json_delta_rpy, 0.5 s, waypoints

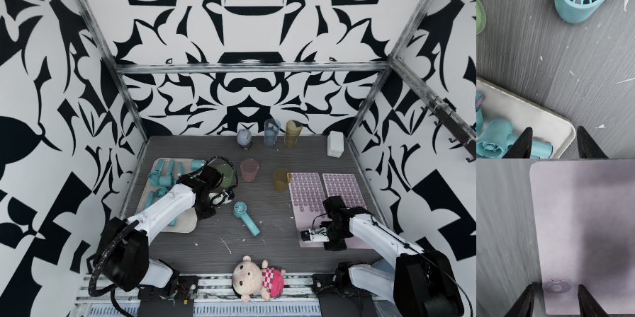R 147 -286 18, 0 0 -100, 100 1 0, 41. L 250 184 102, 18 -1 -98, -93 -34 -16, 44. Camera -119 66 887, 62 -1 -78, -1 -100 0

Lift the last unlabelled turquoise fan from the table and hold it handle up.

{"right": {"position": {"x": -0.2, "y": 0.0, "z": 0.0}, "rotation": {"roll": 0.0, "pitch": 0.1, "yaw": 0.0}}, "left": {"position": {"x": -9.8, "y": -85.6, "z": 3.0}, "rotation": {"roll": -1.1, "pitch": 4.4, "yaw": -40.6}}}
